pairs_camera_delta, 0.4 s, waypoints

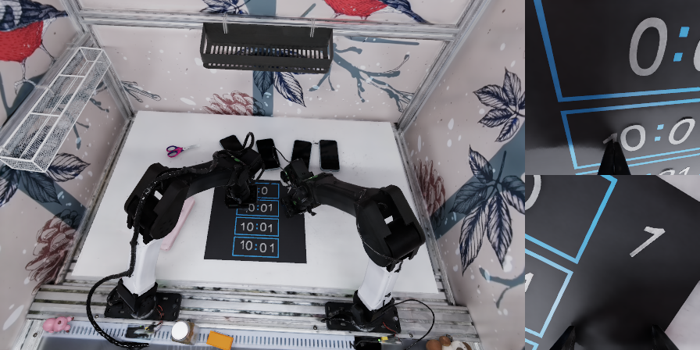R 108 112 955, -13 34 93, 90 -35 25, 63. L -57 110 951, 13 56 82, 99 -6 -11, 0. Camera 872, 2 -55 -83

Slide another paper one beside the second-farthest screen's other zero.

R: position x=+5 y=+24 z=+10 rotation rx=-4.1 ry=+1.4 rz=-0.4 grip=+1 | L: position x=+9 y=-20 z=-28 rotation rx=+0.5 ry=+4.8 rz=-3.0
